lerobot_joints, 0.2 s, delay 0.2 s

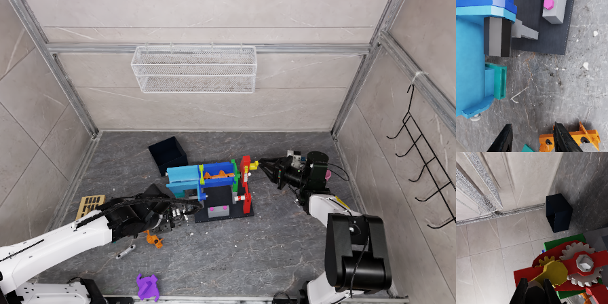R joints -3 90 43 30 -56 85, 401 -191 204, 59 79 -17, -24 -3 -97, 15. L joints -46 74 51 -38 -16 38, 251 113 141, 53 -15 -84, -84 -23 -49, 40. Camera -115 -77 873, 65 1 -76, 1 -100 0
{"right_j1.pos": -3.4, "right_j2.pos": 89.6, "right_j3.pos": 42.6, "right_j4.pos": 29.7, "right_j5.pos": -55.6, "right_j6.pos": 85.4, "right_grip.pos": 17, "left_j1.pos": -46.0, "left_j2.pos": 73.6, "left_j3.pos": 51.3, "left_j4.pos": -38.3, "left_j5.pos": -16.2, "left_j6.pos": 38.3, "left_grip.pos": 43}

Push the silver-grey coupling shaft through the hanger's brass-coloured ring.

{"right_j1.pos": -3.9, "right_j2.pos": 88.2, "right_j3.pos": 37.6, "right_j4.pos": 32.1, "right_j5.pos": -56.3, "right_j6.pos": 85.2, "right_grip.pos": 14, "left_j1.pos": -37.7, "left_j2.pos": 64.2, "left_j3.pos": 43.7, "left_j4.pos": -44.2, "left_j5.pos": -8.2, "left_j6.pos": 34.8, "left_grip.pos": 43}
